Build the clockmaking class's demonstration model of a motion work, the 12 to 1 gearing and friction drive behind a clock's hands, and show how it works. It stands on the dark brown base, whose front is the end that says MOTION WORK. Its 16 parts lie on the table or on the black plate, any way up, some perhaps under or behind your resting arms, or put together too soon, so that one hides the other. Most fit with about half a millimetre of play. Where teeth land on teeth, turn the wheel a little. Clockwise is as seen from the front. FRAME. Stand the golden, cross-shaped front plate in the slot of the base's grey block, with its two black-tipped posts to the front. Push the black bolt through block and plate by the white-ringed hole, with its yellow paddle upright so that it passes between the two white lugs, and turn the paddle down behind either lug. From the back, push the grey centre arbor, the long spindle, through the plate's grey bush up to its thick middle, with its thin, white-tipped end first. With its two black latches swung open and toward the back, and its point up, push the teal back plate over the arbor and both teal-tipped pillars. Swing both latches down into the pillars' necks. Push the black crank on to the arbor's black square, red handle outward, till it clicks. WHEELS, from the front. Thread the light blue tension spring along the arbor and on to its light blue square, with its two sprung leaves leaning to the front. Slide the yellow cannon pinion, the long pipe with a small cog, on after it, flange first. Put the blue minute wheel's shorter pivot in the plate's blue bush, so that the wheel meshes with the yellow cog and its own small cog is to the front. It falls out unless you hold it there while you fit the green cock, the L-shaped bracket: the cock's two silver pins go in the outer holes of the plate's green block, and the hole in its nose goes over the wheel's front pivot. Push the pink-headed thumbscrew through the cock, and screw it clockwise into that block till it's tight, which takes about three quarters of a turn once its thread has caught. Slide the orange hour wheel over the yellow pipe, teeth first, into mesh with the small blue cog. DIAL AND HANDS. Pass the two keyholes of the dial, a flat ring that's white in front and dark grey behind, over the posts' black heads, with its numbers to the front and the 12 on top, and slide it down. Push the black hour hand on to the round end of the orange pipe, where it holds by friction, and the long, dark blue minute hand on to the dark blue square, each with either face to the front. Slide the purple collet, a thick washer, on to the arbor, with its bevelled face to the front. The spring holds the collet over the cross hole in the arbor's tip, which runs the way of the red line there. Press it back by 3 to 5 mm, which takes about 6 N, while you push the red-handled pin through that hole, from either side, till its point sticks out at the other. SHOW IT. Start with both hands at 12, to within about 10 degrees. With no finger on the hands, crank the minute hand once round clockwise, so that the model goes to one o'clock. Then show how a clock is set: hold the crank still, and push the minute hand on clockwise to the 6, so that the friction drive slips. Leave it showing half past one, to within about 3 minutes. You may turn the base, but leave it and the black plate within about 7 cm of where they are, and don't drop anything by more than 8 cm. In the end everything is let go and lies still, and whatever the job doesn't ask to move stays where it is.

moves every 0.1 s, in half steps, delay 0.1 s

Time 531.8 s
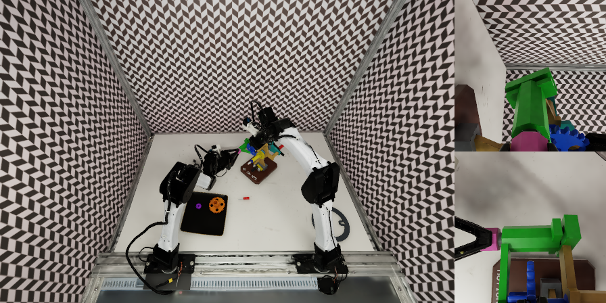C551 R527673404461584538569499572005 L512687403574501568498400503024

L502500500
hold
L502500502534500532500
L502500502569500563500
L502500502597500589500
L502500504611500602500
L504500504620500610500
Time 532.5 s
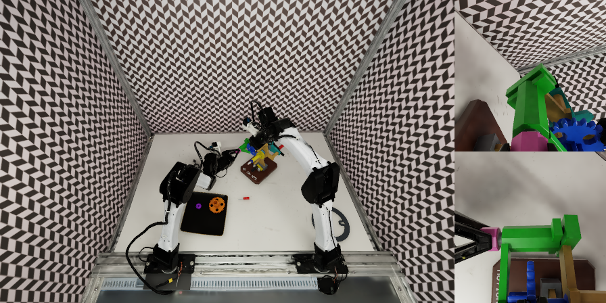C551 R527673404461584538569499572005 L512688403574501567523406475024

L504500504624500614500
L504500504626500615500
L504498504626500615500
L504500504594500586500
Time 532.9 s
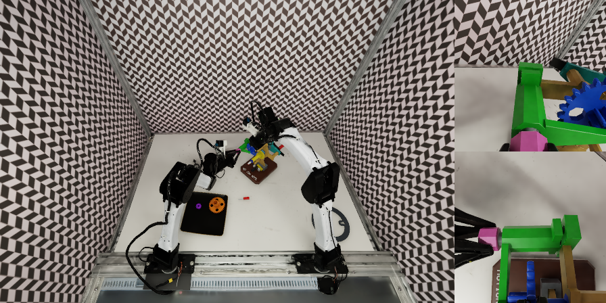C551 R527673404461584538569499572005 L511689404574502567563465431024

L504500504560500554500
L504498504532502530500
L504500504517502517500
L504500504511502509500
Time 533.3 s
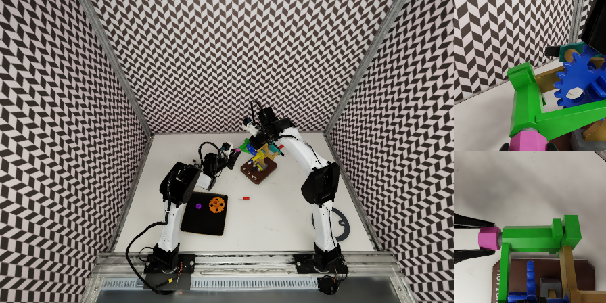C551 R527673404461584538569499572005 L511689404574502567567495426024

L504500504506502506500
L504500504
L504500504
hold
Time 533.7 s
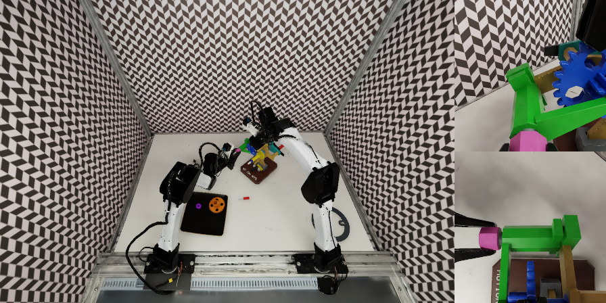C551 R528673404461584538570499572005 L511689405574501567567500426024

hold
hold
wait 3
L500500502532498530500
L500500502567498561500
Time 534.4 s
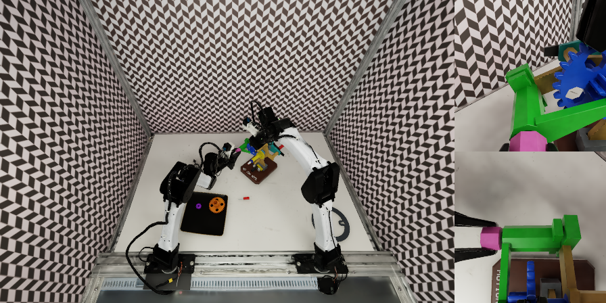C551 R528673404461584538570499572005 L511689405574502567567503426024

L502500502594500588500
L502502500609500601500
L502502500616500608500
L502502500620500610500
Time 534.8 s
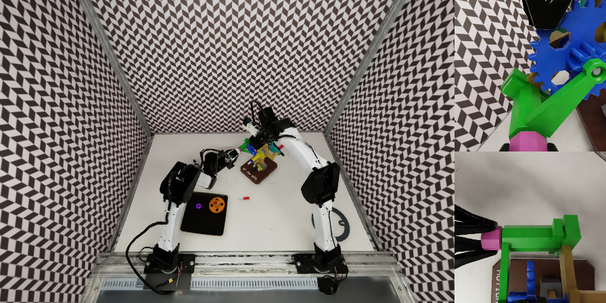C551 R528673404461584538570499572005 L511688406574502567552562441024

L502502500622500612500
L504502500622500614500
L502502500624498614500
L502500502624498614500
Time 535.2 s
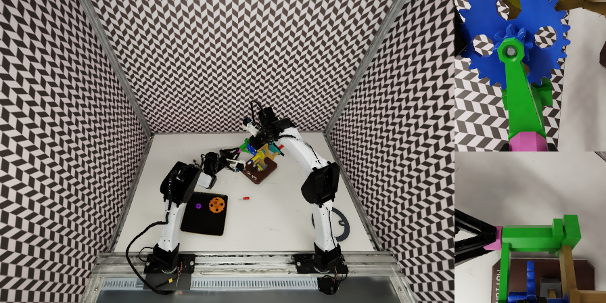C551 R528673404461584538570499572005 L511687406574503567505599490024

L502500500590498582500
L502500500556500550500
L502500500528500526500
L502500500515500513500
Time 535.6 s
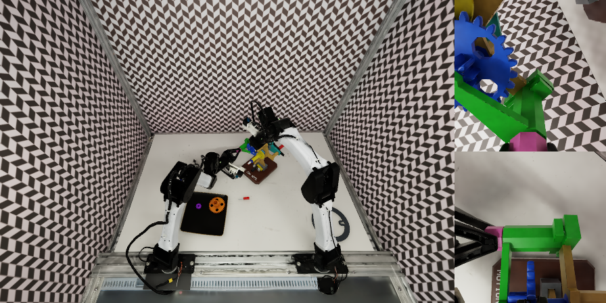C551 R528673404461584538570499572005 L511686407574503568475594524024

L500500500506500506500
hold
hold
hold
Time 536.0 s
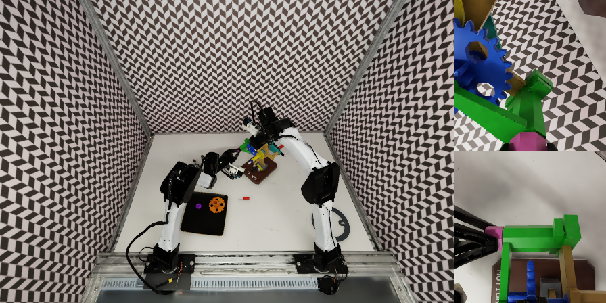C551 R528673404461584538570499572005 L511686407574502568471591529024

L500500500500500500514
L500500500500500500508
hold
L500506496
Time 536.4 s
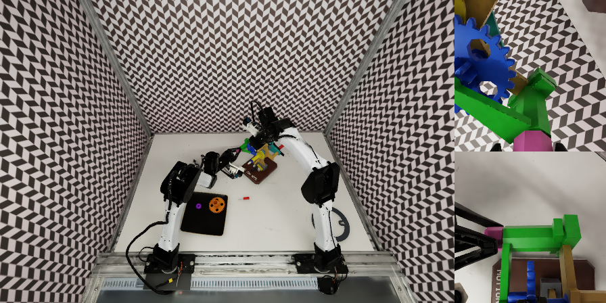C551 R528673404461584538570499572005 L511685407574502568471591530032

L500506496
L500506496
L500506496
L498506496
L498506496
L498506498
L498504498
hold
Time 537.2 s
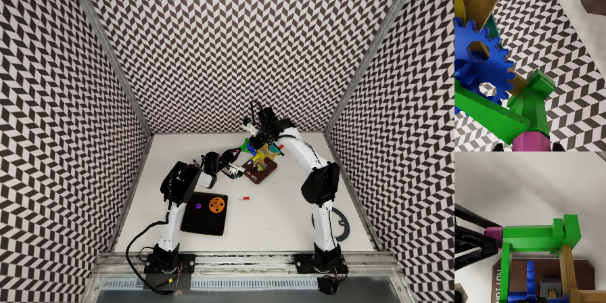C551 R528673404461584538570499572005 L511686407574502568471591529032

hold
hold
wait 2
L500500500466500468500
L500500500433500439500
